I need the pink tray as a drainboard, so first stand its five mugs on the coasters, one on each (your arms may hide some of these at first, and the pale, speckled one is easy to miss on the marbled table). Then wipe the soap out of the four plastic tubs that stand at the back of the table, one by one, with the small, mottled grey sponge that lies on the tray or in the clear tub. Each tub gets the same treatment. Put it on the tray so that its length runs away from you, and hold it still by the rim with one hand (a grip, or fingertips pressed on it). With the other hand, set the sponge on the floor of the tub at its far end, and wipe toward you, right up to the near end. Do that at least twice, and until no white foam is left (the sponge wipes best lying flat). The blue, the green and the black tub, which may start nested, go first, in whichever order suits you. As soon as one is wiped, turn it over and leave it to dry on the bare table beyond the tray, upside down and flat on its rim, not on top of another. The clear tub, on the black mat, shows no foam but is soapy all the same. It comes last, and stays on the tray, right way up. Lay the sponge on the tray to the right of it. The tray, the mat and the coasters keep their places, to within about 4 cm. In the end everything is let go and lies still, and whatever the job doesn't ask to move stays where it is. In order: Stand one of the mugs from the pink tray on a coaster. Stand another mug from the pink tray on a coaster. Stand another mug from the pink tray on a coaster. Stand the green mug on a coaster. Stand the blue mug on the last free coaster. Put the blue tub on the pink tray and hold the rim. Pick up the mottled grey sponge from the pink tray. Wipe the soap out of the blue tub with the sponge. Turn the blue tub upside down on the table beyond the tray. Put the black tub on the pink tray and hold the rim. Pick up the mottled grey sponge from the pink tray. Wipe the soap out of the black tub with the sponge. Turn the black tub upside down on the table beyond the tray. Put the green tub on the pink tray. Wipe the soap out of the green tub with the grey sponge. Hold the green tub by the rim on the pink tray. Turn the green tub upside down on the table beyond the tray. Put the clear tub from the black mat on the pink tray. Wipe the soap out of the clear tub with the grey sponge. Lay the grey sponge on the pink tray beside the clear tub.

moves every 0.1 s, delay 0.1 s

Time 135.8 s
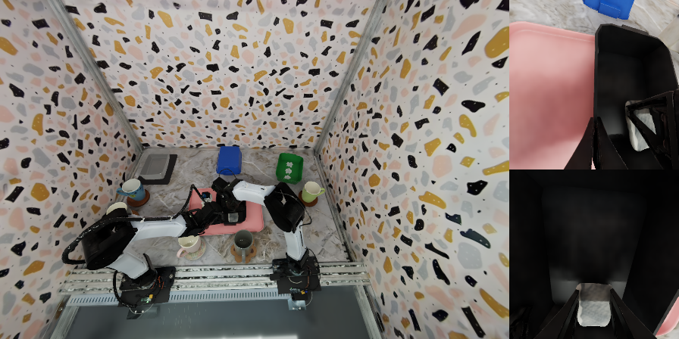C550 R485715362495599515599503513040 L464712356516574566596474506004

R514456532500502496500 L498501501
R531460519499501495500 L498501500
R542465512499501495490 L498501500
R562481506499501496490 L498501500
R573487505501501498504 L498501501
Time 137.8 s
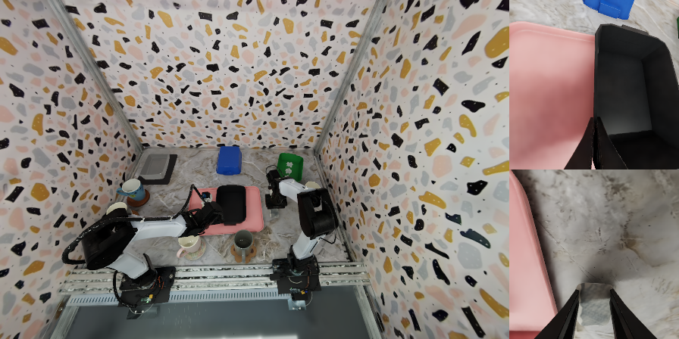C550 R538719369499599511600500509040 L464712356516574566596474506004

R503511512504501500500 L498501500
R504509510504501500500 L498501501
R504508510503501500490 L498501501
R504507509503501499490 L498501500
R504507508503501499504 L498501500
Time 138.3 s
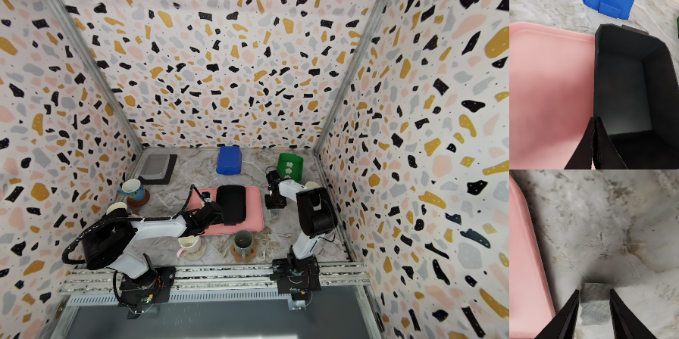C550 R537721370498599513600501509040 L464712356516574566596474506004

R504507508 L498501500
R504506507 L498501500
R503503506502500500490 L498501501
R502501504 L498501501
R502501502500500499504 L498501500
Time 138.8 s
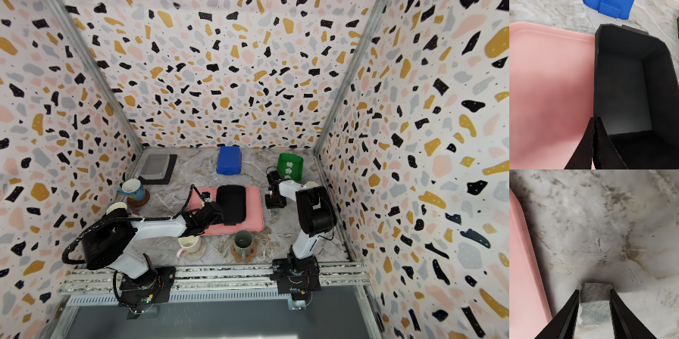C550 R538722372498599515600501508040 L464712356516574566596474506004

L498501500
L498501500
R501500499500500499490 L498501500
L498501501
R501499499500500499504 L500496503
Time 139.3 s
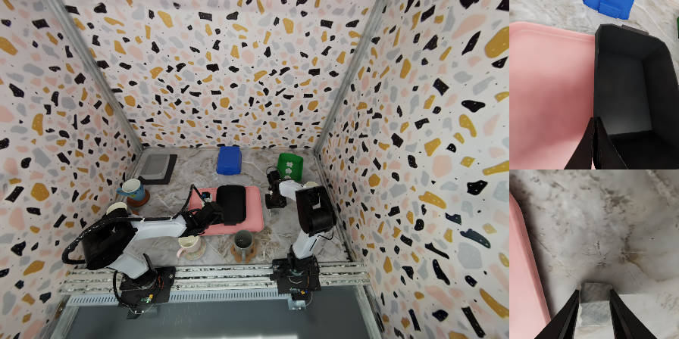C550 R538723372498599515600501508040 L464712356516574566596474506004

L501491505
L503474507
R500499499500500500490 L504457509
L504438509
R500500499499500500504 L504423509503499497497
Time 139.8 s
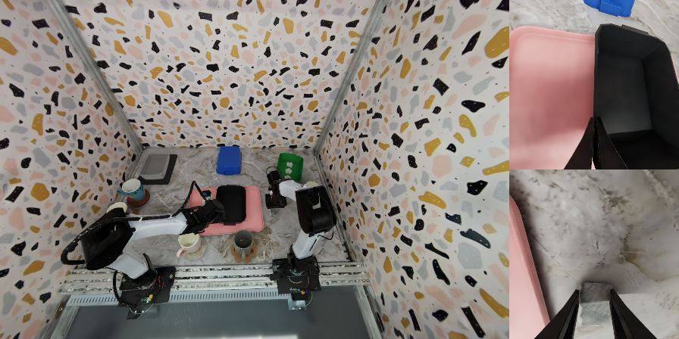C550 R538723372498599515600501508040 L464710356512577562598480506004

R500494499 L507412512505497491497
R500488499 L511404518508496486497
R499476499499500500490 L511411524509491474497
R498466501 L508422528507488465497
R490461503502502501504 L505436530505484457497
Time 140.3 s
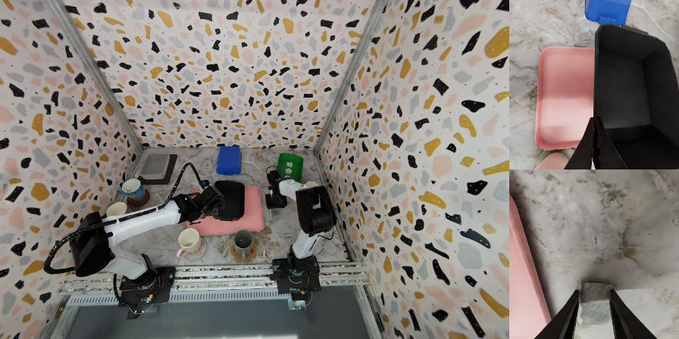C550 R539721371499599512600500508040 L461692355509583555599485507004

R483462502503505501500 L507440532504482451497
R469472498502510501500 L513439535506482446497
R459481495501515501490 L516438536507482444497
R453487495501520502490 L517437538508482443497
R452491497501523501504 L518433540509482443497
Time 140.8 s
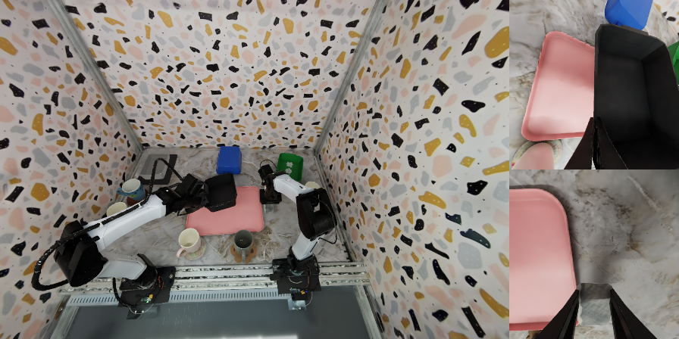C550 R528711371500599515600499503040 L454690359525584548583455535004

R453495498500525501500 L518429542511482443497
R453495498500526501500 L516425543513482443497
R457499499501526501490 L515421543514483443497
R461503499501525500490 L513418543515483444497
R474514499501520500504 L514416541517486451497
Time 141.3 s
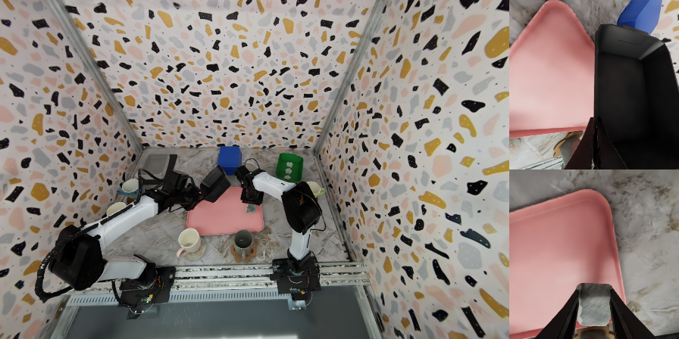C550 R508710369504599514598499481040 L452690365547574548541433562004

R484522500501515500500 L514416538520489457497
R493522501501510501500 L515417532522494466497
R497521504502507501490 L514422528524497474497
R498518504502504501490 L512425525525499480497
R497514504502503501504 L511427524525500483497
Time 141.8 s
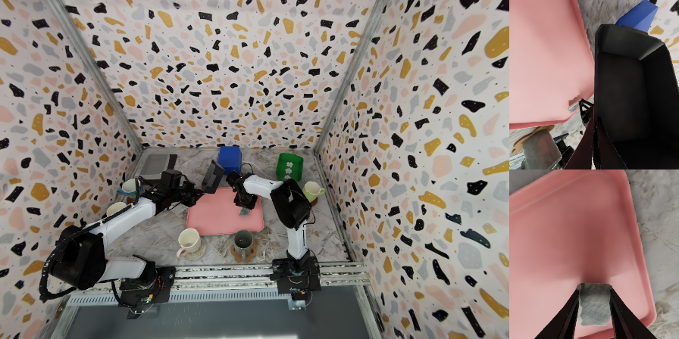C550 R503718368506599513595498469040 L453687369557562553512429570004

R497510504 L510429523525500485497
R498508504 L509430523525500485497
R498506503501502500490 L508433522525500487497
R499505502 L507440522523500489497
R499504501501501500504 L507451520520500492497
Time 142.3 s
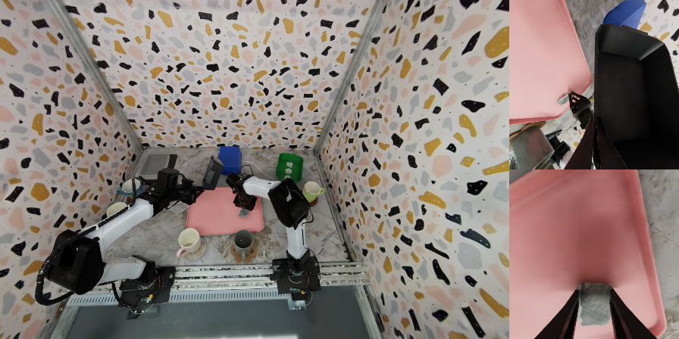C550 R502720368506599513595499468040 L453680370562554557506425566004

R499502502 L506462518517500494497
R499502502 L504471515514500496497
R500502501501501500490 L503479511511500497497
L502483509509500498497
R500502500500501500504 L502488507507500499497
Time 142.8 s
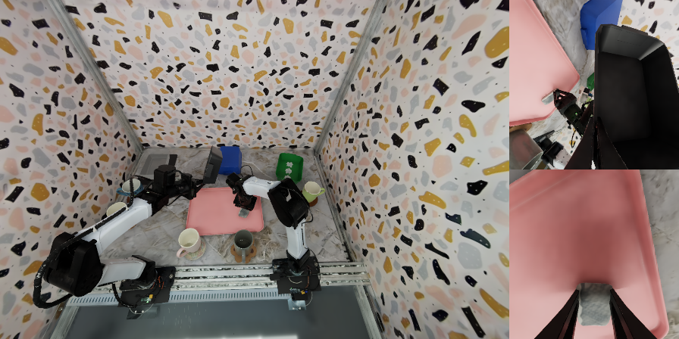C550 R502721369506599514595499468040 L455672374564545562502418557004

L501492505505500499497
L500495503
R500500500500500500490 L500499502
hold
R500500500500500500504 L500502500
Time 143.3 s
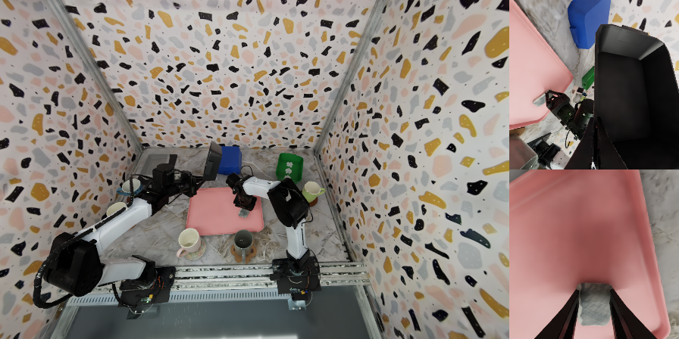C550 R502721369506599514594499467040 L455668376565540565500415552004

L500503500
L500503500
R500500500500500500490 L500503500
L500503500
R500500500500500500504 L500502500
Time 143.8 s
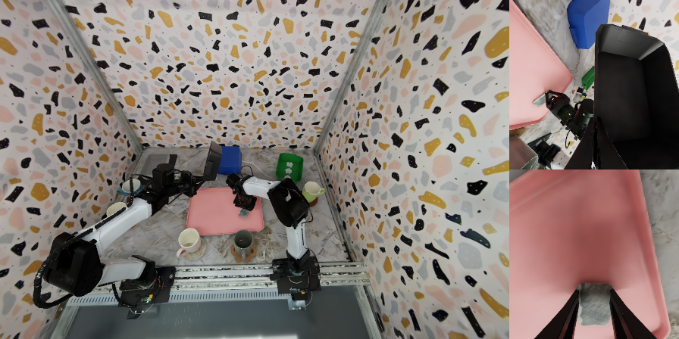C550 R502721369506599514594499467040 L455668376565540565500415552004

L500503500
L499503500
R500500500500500500490 L500502500
L500502500
R500500500500500500504 L500502500
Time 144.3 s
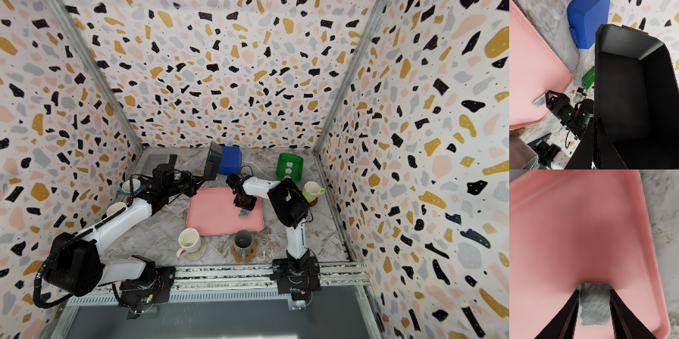C550 R502721369506599514594499467040 L455668376565540565500415552004

L500502500
L500502500
R500500500500500500519 L500502500
R500500500500500500519
R500500500500500500513
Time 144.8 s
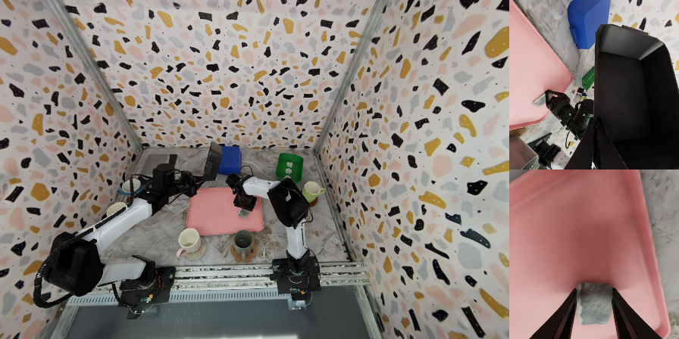C550 R502721369506599514594499467052 L455669376565540565501415552004

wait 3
R500487500
R500473500
R497447499503500500500
R494424499507499502500
R491407495514498503500
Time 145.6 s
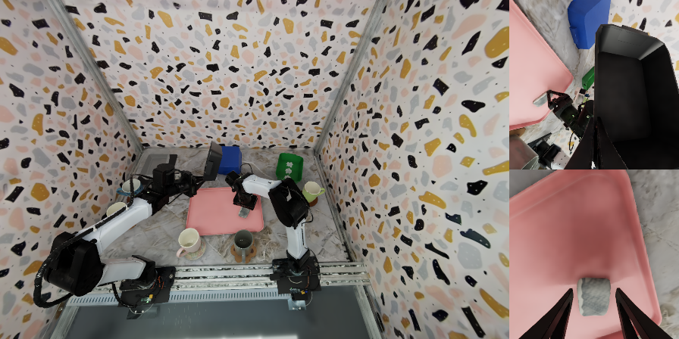C550 R502716369507599514594498467059 L455669376565540565501415552004

R490401489519496504500
R491404485521496503500
R493409486522496502500
R494411489523497501500
R494410490524498502500
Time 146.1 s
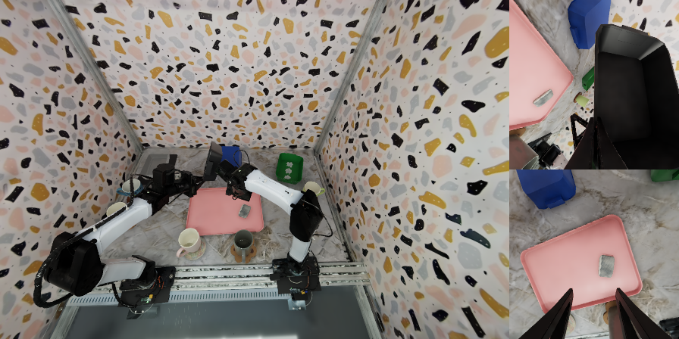C550 R494682366499592538596512476059 L455669376565540564501415552004

R494409490525498502500
R495409490526499503500
R489417491526499503500
R483427492526499503500
R467448495526499502487
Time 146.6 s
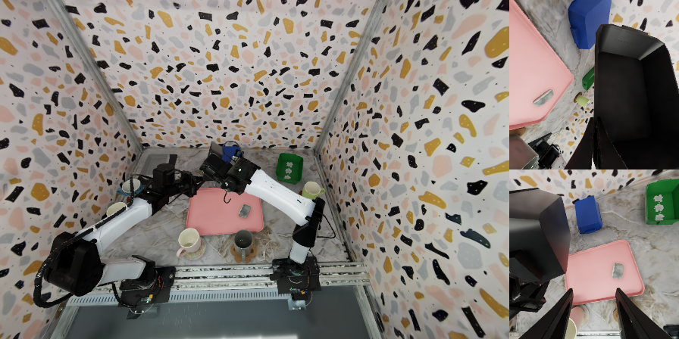C550 R484649361489576564596524488059 L455669376565540564501415553004

R453467498526499500487
R452482501522500500492
R456485504520501503500
R475481507515502506500
R491476508511503507500
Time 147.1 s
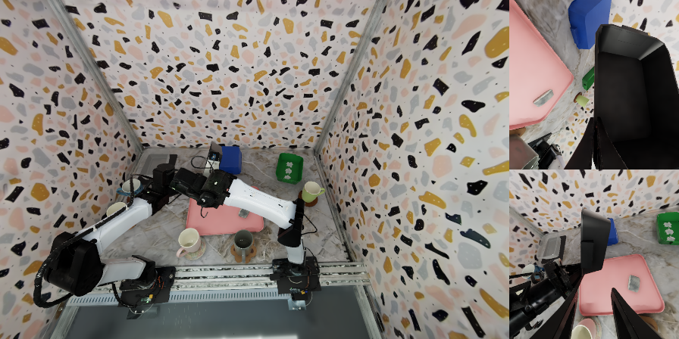C550 R466644357486559579597522500046 L455669376565540564501415553004

R499475507508503507500
R500479505506502505500
R500483504505501504500
R500486503504501504500
R500488503503500503500
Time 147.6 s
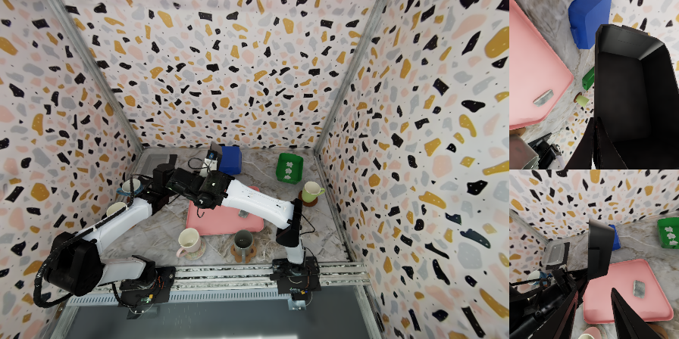C550 R464641359486554583597526500046 L455669376565540564501415553004

R500490502502500502500
R501493501
R501496500
hold
hold
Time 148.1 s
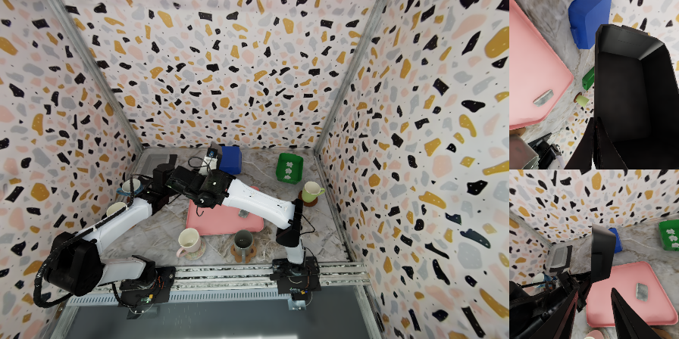C550 R464638359485552584596528500046 L455669376565540564501415553004

hold
R501504505500500501500
R500507510
R500513521500500502500
R499514528501500504500
R498512528500499506500
R493508524500497507500
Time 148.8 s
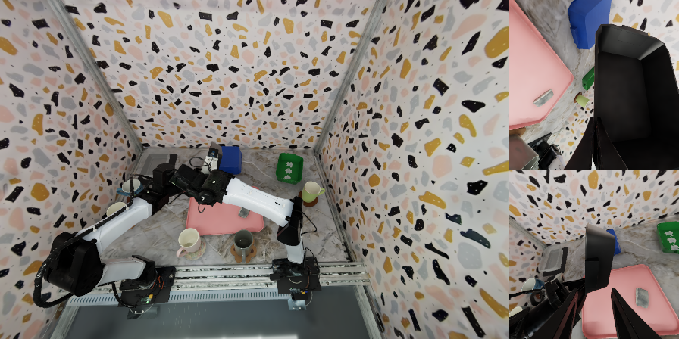C550 R465644366489551585597525498046 L455669376565540564501415553004

R490503517500496508500
R490502513499496507500
R492501508499496506500
R494501506498496505500
R495503503498497503500
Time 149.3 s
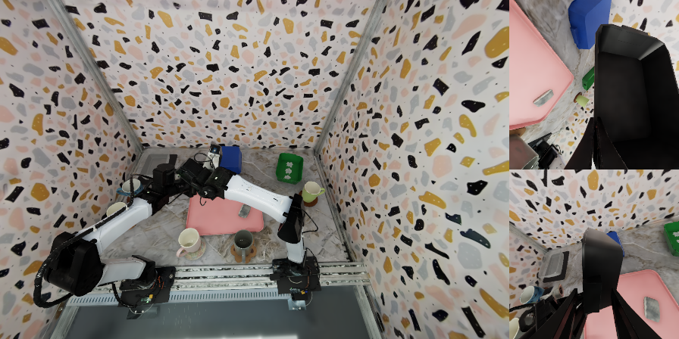C550 R463646374487549586596529498046 L455669376565540564501415553004

R496502500498497503500
R496502499498497503500
R497502498497497502500
R497503498497497502460
R498503498497497502460
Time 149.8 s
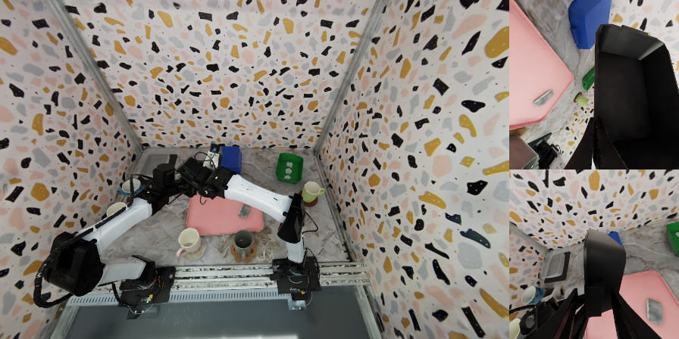C550 R463646375486549586595530499035 L455669376565540564501415553004

R498502498498498502475
R499501498498498502479
R499500498499499501479 L500498500
R499499498499499501479 L500497500
R499499497 L501497500
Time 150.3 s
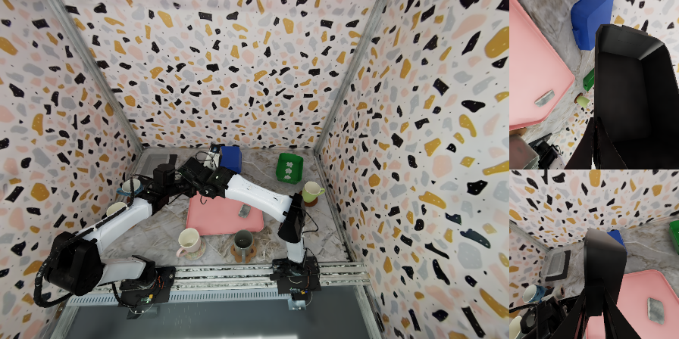C550 R463647375484550585595531499022 L455670376564541564501416554004

R499499497 L501497500
R499499498 L501497500
R499499498 L501497500
R499499498 L501497500
R499499498 L501497500
R500499498 L501497500
L501497500
L501497500
L501498500
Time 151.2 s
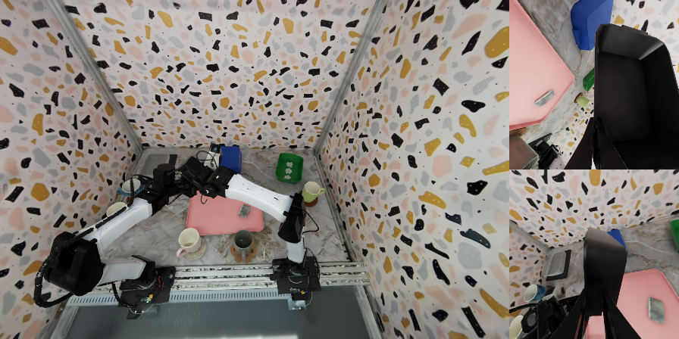C550 R463647375484550585595532500022 L455669376565541564501416553004

L500498500
L500498500
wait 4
L499500500500500501523
L499500500500500501523
L499501500499499501517
